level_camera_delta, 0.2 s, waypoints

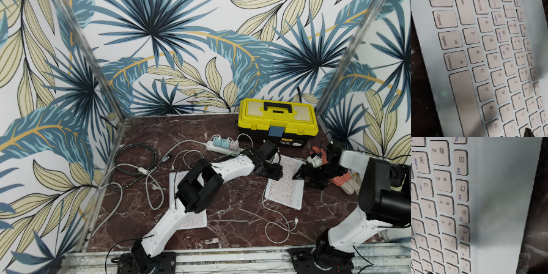R 394 806 388, -40 90 15, 84 43 -34, 63. L 285 803 428, 63 76 16, 70 -46 -54, 63. Camera 832, -3 78 63, 100 3 0

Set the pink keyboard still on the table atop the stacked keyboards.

R496501503501500500494 L503504497499500501494
